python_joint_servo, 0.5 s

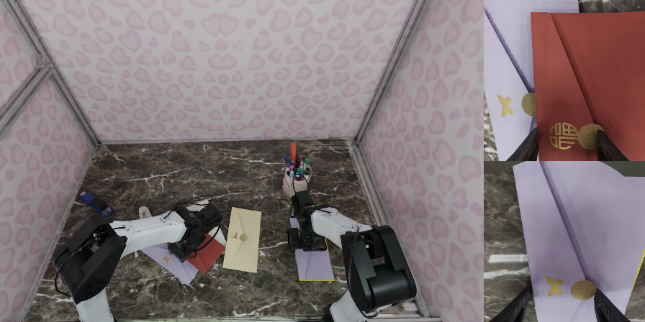R joints 11 91 45 -41 4 12, 251 -266 20, 6 -6 -100, -1 -100 6, 68. L joints -45 106 63 -48 -19 -95, 257 126 28, 21 25 -95, 77 -64 0, 56. Camera -106 -57 917, 63 -1 -78, -2 -100 0
right.servo_j([0.199, 1.589, 0.791, -0.709, 0.065, 0.210])
right.gripper.move(0.068)
left.servo_j([-0.783, 1.853, 1.105, -0.842, -0.335, -1.660])
left.gripper.move(0.056)

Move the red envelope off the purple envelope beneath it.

right.gripper.move(0.069)
left.servo_j([-0.787, 1.795, 1.128, -0.894, -0.325, -1.666])
left.gripper.move(0.053)
